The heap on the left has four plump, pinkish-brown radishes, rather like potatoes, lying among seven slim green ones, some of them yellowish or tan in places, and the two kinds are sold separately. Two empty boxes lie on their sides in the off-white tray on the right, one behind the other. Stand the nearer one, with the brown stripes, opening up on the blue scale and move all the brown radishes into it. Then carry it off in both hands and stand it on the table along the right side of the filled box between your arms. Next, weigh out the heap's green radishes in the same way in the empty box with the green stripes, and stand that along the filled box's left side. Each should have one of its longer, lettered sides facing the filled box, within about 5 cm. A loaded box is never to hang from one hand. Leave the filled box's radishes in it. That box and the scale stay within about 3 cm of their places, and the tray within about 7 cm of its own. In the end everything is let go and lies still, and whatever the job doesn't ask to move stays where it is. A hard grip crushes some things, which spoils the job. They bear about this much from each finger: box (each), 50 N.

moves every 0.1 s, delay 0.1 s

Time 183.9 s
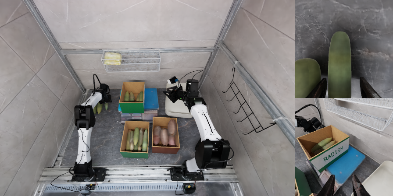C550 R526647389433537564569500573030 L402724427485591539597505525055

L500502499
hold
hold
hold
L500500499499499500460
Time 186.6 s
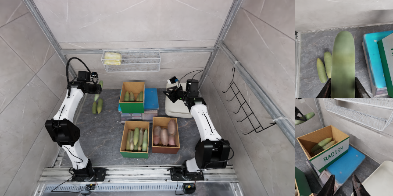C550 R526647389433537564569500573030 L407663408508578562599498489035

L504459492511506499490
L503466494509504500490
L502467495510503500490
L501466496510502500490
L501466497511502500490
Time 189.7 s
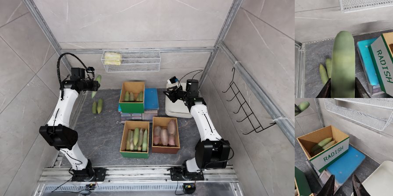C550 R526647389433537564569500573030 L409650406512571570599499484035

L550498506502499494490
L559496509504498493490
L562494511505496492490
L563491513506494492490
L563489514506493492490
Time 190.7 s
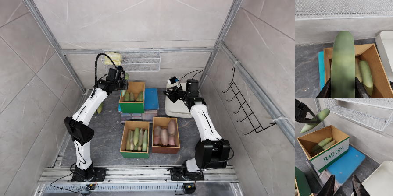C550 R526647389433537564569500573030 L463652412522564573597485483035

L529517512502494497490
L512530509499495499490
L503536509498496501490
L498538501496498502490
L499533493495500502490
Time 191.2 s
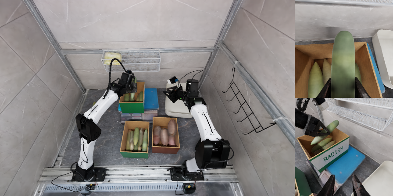C550 R526647389433537564569500573030 L472665413521568571598484486035

L500527490493500501490
L502518488492500499490
L502513493491499498490
L502522495487499499490
L502529497484498500490
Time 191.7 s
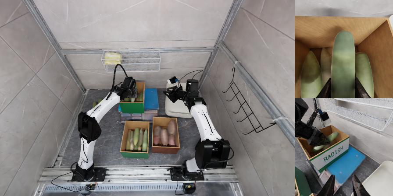C550 R526647389433537564569500573030 L472678410519576562598485489035

L502534496483498501490
L498530494484498501490
L495523493486498501490
L494511494490498500490
L494502495494498500490
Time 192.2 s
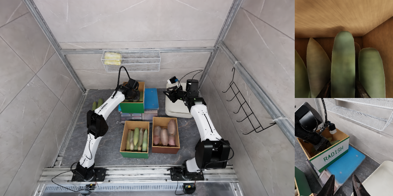C550 R526647389433537564569500573030 L474689411518585549598484492035

L494501495495499500490
L494502496496499500490
L495502497497499500490
L495501498
L495501497
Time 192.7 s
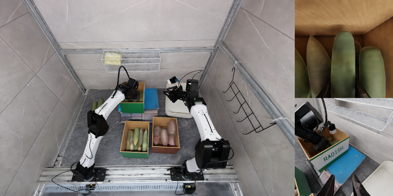C550 R526647389433537564569500573030 L474689410518586548598484493035

L495502498
L496502498
L496502498
L496502498
L496502498
L497502499
L497502499
L497502498
L497502498
L497502499
L497502499
L497502499
L498501499
L498501500
L498501500
L498501500
L498501500
L498501500
L498501500500500501514
L498501500500500501511
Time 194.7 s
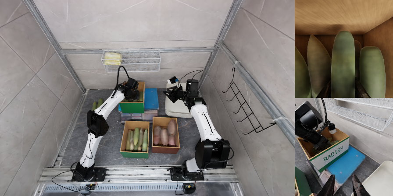C550 R526647389433537564569500573030 L473689410518586547598483493035

L498501500500500501510
L495502500
L495502500
L495502500
L495491499503499502500
L495479497506499501500
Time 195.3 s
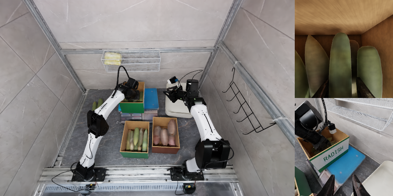C550 R526647389433537564569500573030 L474689410520586547598482493044

L494460495511499500500
L493441493515498500500
L496420493521499498500
L505403496526501494500
L497403498527503493500
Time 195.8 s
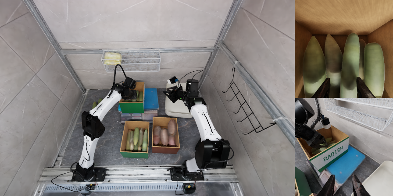C550 R526647389433537564569500573030 L466677406511583555599489497045

L489408501526503493500
L472436507518503495506
L458459515512501497506
L450479519507501499507
L453488517504503499500
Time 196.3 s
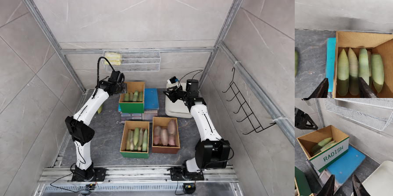C550 R526647389433537564569500573030 L445662408503576565600492504052

L458489515503506498506
L461486514503507498500
L463491514502507498505
L464498516501507499500
L468509520499507499505
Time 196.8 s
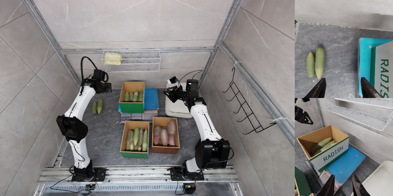C550 R526647389433537564569500573030 L418666411495581558599498512059

L471521523497506499500
L476537524494506499500
L480544523493506499500
L487547523493506499500
L491546524494506499500
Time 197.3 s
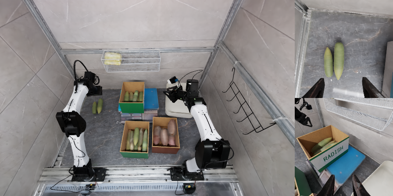C550 R526647389433537564569500573030 L395682413487590542598506517063

L498541524495506499500
L503537523497505498500
L507527521499505498500
L509519520501505498500
L512506520504505498500
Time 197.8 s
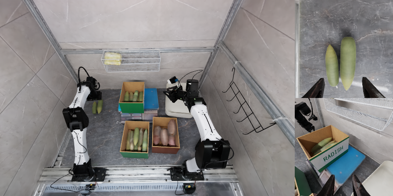C550 R526647389433537564569500573030 L388702415486595526598510516063

L514498519507505498500
L516493518508505497500
L517493519508505497500
L517492519508505497500
L517492519509505497500
L516492519508504497500
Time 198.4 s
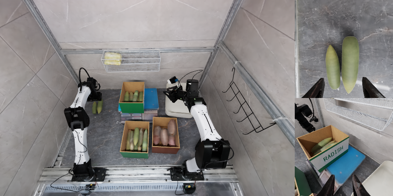C550 R526647389433537564569500573030 L387704415485596524598512516063

L513494515507503497500
L512495511505503497500
L509499506502502498500
L505500502
hold
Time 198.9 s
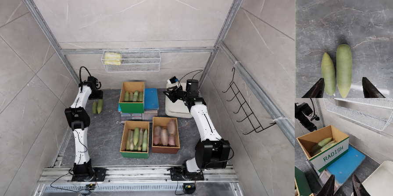C550 R526647389433537564569500573030 L390702419488594532599508513063

L499503499
L498505498
L498504497
L498503497
L499500497
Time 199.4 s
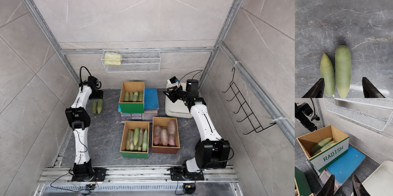C550 R526647389433537564569500573030 L390703420488594531599508513063

L499500498
hold
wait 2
L499512503
L499524506498498500500
L498535509498497500500
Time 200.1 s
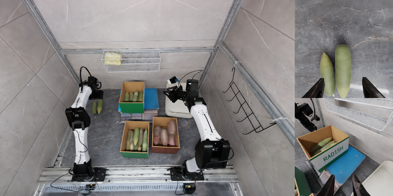C550 R526647389433537564569500573030 L390704419488595530599508513063

L497542512498497500500
L496539513500497500500
L495533514502497501500
L495528513503498501500
L495527512503498501500
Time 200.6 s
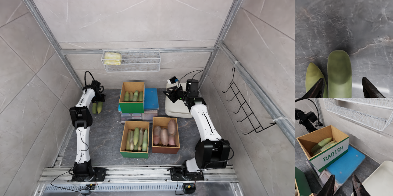C550 R526647389433537564569500573030 L390719422489596527599508514063

L496521509
L497514507
L497507505
L497503503
L497503503
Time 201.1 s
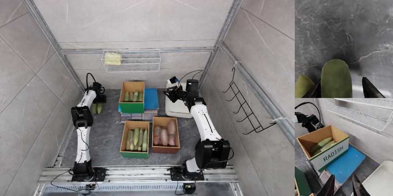C550 R526647389433537564569500573030 L390723424489595528599508514063

L497503502
L497504501
L497504500
L498504499
L499502499
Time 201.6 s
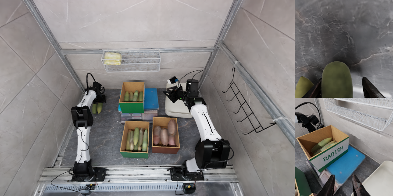C550 R526647389433537564569500573030 L390724425488595529599508515063

hold
hold
hold
L500500500500500500460
L500500500500500500460
L501500500500500499460
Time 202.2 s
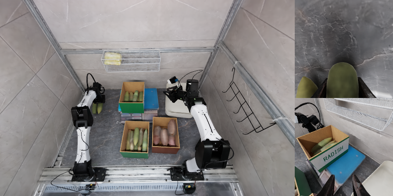C550 R526647389433537564569500573030 L389724425486595529598510516044

L504501499500501498460
L503501500500501498460
L503501499500501499460
L503487498501501499490
L504475496502502498490
L506454492505504498490
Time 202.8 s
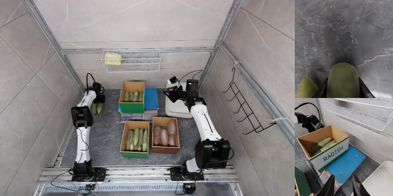C550 R526647389433537564569500573030 L389724425486595529598510516043

L507433488507506497490
L509413486512509497490
L507393492519511498490
L506385492524512499490
L505386493526512499490
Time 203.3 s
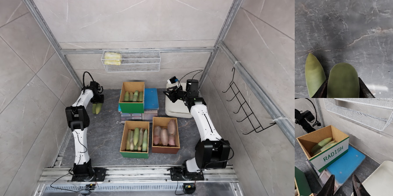C550 R526647389433537564569500573030 L393707416494594533600503508043

L505394492525512499490
L505400491524512499490
L506403489524513499490
L507403487524513499490
L507402486524513499490
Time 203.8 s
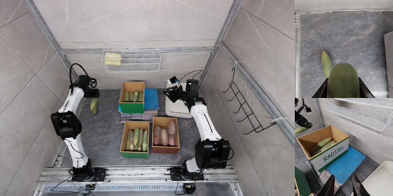C550 R526647389433537564569500573030 L395682411502587550600499498043

L508402485524513499490
L507414485521511499490
L506423488519509500490
L505438492516507501490
L503449495514505501490
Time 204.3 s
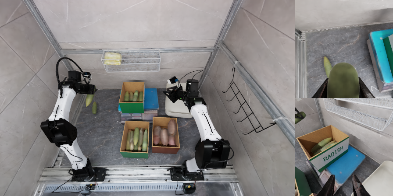C550 R526647389433537564569500573030 L397662407511578561599496487043

L502456496512504502490
L500457497512503502490
L499457497512502502490
L499456498513502502490
L499460498512501502490
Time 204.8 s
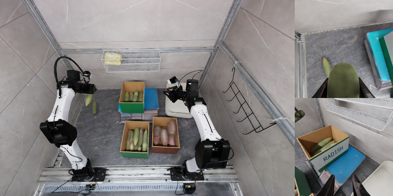C550 R526647389433537564569500573030 L398659406513577562599496484043

L500469499509501502490
L500483502506501501490
L500497504
L500508504
L499510503
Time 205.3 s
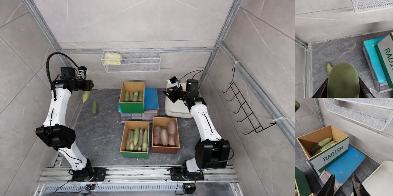C550 R526647389433537564569500573030 L398648405513570570598500482043

L499510503
L499510502
L499509502
L500508501
L500506502
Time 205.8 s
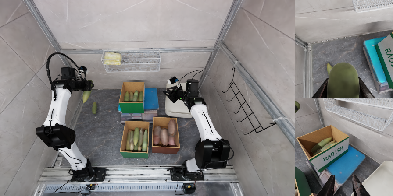C550 R526647389433537564569500573030 L397649405513570570598499482043

L500506502
L500505501
L500503501
hold
hold
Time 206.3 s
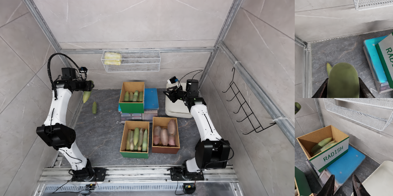C550 R526647389433537564569500573030 L397650406513571569598499483043

hold
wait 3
L512497501502499499490
L523495503503498499490
L540492506505497498490
L554486506508496497490
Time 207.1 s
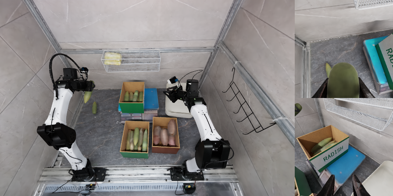C550 R526647389433537564569500573030 L402652407513571569599498483043

L563479508511495496490
L565473508513492496490
L564465509515490496490
L562464510516489495490
L560465512516488494490
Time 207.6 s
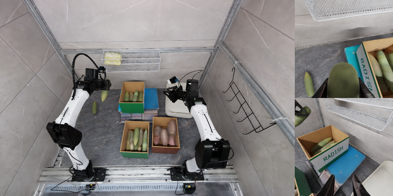C550 R526647389433537564569500573030 L433650410517565574598496481043

L559467516516487494490
L558475519514487495490
L557481519512487495490
L544497519507488497490
L530509519503488498490
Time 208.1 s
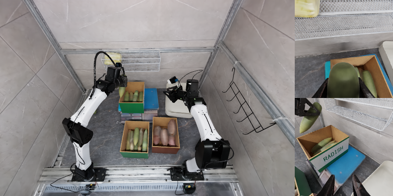C550 R526647389433537564569500573030 L459644415516554583599493486043

L510526516498490501490
L496537514493491503490
L490541506490492504490
L491542501488493504490
L491542496487493503490
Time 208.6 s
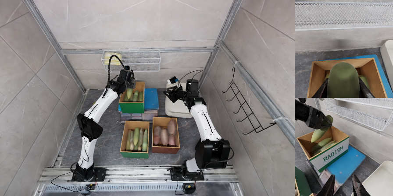C550 R526647389433537564569500573030 L466659420510561578599494491043

L492541493486494503490
L491541492486495502490
L490542491485495502490
L490536492486496502490
L490533493487496502490
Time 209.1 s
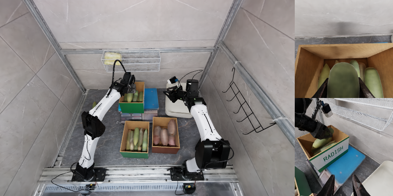C550 R526647389433537564569500573030 L465673418507573568600495495043

L493521494491497501490
L494509495495498501490
L495500496498498501490
L496498496
L496497496
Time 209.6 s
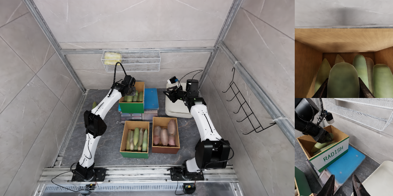C550 R526647389433537564569500573030 L464681417506578562600496497043

L496497497
L496497497
L497498499
L497501499
L497500500
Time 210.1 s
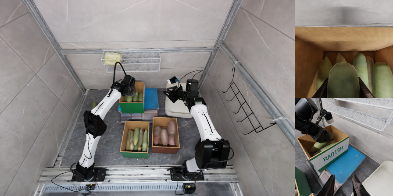C550 R526647389433537564569500573030 L464680416505579561600496497043

L498500500
hold
L499500500500499500514
L500500500500500500511
L500500500500500500510
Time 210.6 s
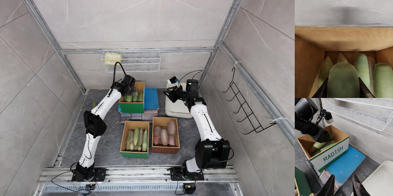C550 R526647389433537564569500573030 L463680417504579561600496499049

hold
hold
hold
L501489497504501499500
L502478494507501499500
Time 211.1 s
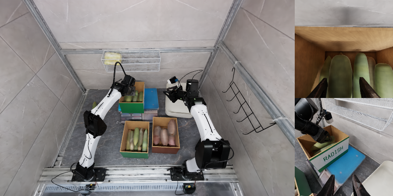C550 R526647389433537564569500573030 L463680417504579561600496499054

L502460490513501499500
L503438488520502497500
L496423485524502497500
L491418484526502497500
L468440488518500498500
